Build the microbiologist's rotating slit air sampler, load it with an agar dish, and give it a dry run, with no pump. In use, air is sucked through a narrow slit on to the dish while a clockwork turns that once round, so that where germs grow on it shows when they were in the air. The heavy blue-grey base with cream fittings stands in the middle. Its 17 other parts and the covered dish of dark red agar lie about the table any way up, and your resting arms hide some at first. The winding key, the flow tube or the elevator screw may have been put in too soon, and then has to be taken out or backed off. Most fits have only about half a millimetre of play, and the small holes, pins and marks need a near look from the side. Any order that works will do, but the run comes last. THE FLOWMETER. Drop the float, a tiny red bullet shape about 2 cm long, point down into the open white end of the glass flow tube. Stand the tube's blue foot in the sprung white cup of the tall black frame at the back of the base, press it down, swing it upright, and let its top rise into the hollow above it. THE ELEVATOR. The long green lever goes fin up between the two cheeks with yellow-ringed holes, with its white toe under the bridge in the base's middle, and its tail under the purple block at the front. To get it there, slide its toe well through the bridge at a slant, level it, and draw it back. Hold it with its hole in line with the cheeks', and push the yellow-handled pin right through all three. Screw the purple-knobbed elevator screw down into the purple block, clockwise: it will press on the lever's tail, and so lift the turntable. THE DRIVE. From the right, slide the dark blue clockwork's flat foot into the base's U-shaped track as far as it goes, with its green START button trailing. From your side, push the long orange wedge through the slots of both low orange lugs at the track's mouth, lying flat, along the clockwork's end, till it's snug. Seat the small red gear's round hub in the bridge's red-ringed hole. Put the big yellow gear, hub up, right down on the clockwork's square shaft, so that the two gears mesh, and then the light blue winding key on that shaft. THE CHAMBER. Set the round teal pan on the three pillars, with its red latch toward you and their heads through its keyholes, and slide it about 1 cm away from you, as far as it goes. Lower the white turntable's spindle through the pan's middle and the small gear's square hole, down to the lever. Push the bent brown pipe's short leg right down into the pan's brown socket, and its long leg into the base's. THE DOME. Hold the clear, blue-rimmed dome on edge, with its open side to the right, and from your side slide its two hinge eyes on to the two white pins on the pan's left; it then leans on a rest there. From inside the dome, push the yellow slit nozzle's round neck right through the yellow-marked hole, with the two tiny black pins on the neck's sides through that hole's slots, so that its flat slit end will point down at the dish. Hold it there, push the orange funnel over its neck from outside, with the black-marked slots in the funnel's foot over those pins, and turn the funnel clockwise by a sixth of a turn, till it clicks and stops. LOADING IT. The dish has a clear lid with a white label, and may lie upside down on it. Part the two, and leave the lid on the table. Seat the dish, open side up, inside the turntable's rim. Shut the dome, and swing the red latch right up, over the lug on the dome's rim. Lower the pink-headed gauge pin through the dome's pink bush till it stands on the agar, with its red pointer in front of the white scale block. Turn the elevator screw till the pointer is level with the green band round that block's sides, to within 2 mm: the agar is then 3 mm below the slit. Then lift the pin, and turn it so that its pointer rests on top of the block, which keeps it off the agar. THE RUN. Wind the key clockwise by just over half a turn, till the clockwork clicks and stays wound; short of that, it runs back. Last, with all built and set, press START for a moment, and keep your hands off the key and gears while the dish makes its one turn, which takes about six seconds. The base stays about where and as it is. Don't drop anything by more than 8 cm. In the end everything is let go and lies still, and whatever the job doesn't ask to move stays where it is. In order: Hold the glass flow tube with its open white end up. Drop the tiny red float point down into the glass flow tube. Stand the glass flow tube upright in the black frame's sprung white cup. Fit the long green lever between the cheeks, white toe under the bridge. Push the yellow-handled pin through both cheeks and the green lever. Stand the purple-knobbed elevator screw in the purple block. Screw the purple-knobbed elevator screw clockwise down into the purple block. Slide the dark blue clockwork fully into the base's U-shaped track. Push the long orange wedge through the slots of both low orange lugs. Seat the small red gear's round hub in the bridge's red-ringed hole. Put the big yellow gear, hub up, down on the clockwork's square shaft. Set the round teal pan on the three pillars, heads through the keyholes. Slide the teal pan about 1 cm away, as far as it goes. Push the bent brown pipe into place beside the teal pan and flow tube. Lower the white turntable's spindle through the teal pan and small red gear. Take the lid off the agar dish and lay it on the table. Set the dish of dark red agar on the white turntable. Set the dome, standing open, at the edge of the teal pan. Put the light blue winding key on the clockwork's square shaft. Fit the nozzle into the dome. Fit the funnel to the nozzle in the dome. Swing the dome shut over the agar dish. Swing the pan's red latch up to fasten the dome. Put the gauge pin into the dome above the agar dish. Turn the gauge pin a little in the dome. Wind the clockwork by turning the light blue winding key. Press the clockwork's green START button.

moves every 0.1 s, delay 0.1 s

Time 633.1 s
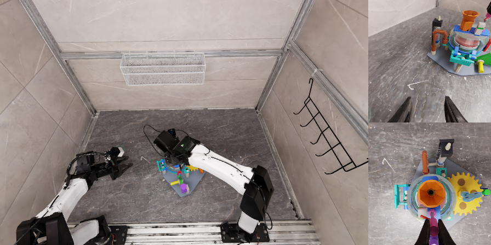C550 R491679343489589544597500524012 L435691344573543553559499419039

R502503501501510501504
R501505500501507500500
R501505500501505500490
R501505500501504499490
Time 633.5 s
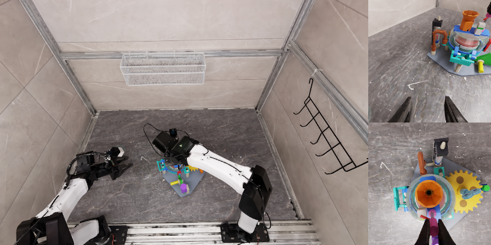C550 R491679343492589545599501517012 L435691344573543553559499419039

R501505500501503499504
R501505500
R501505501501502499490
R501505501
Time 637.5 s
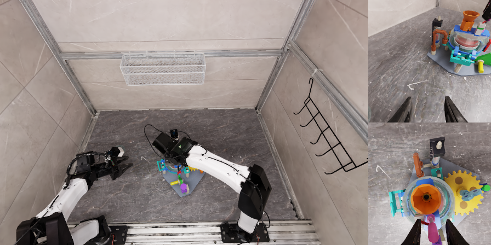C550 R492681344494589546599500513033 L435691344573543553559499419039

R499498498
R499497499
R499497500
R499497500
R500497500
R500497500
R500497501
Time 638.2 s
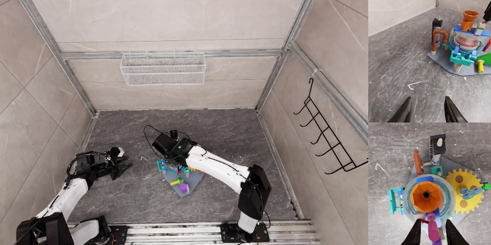C550 R492682344494589546599500514033 L435691344573543553559499419039

R499498501
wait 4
R499495498
R499489496
R500483492
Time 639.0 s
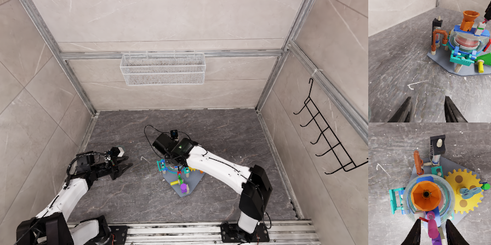C550 R492681343493589546599500514033 L435691344573543553559499419039

R501476491
R499469490500482499500
R498465491500464498500
R502471494500451498500
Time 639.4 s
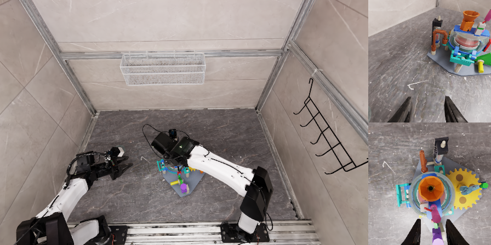C550 R491675341489589545598501522033 L435691344573543553559499419039

R507478498501445498500
R510488502501445498500
R509498501501444497500
R507504501501444497500
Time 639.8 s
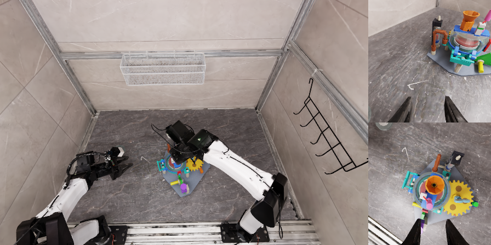C550 R495667342471589536578500563033 L435691344573543553559499419039

R508507500501445498500
R510510499500446498490
R511512499499446498490
R510515501498447499495
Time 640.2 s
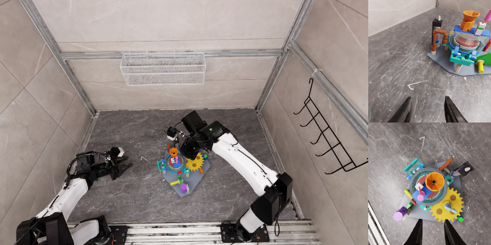C550 R500668344460589521540496592026 L435691344573543553559499419039

R510517501498447499500
R511520500498448500500
R512521499497448500500
R513524500496449500500
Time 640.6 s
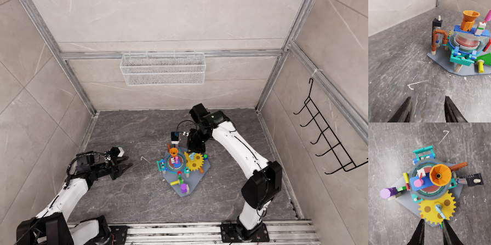C550 R505672348458591502494495600024 L435691344573543553559499419039

R515526500495450500500
R511528507497457500500
R507529513498464501500
R504530506495476501500
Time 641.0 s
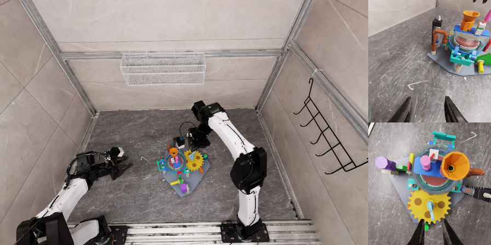C550 R508680354463592486453494588024 L435691344573543553559499419039

R505531497491486500500
R505523490490492499500
R505517489491496499500
R504513490491498499500
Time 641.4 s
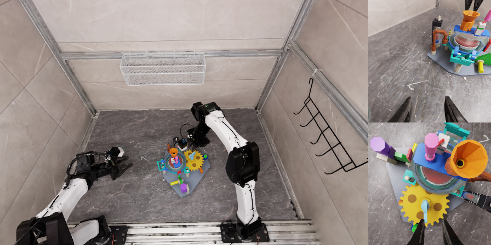C550 R508685356465592481440493579024 L435691344573543553559499419039

R504512491491499499500
R503511492492500499500
R503510492492500499500
R503510492492500499500
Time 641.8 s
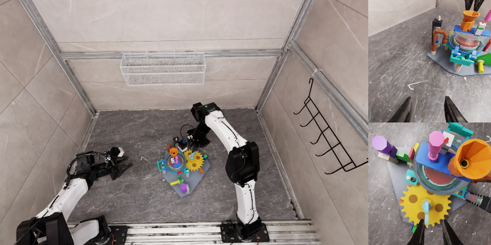C550 R509686356466592480439495579024 L435691344573543553559499419039

R501507493494500500500
R500503495496500500500
R499500497
R499498499
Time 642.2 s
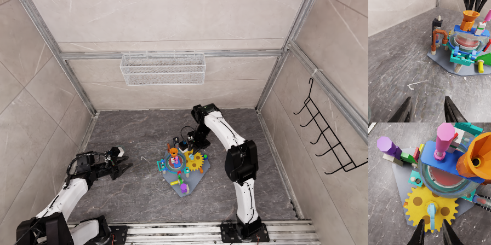C550 R510689354467591474439500579024 L435691344573543553559499419039

hold
hold
hold
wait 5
R499504502
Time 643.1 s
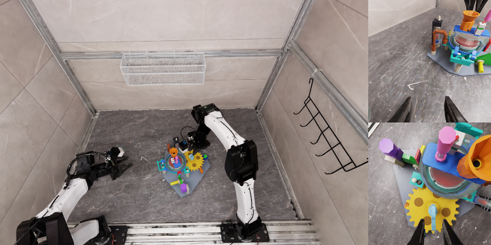C550 R509689353467590473439501579024 L435691344573543553559499419039

R499509501
R500513501
R500516501
R500515502
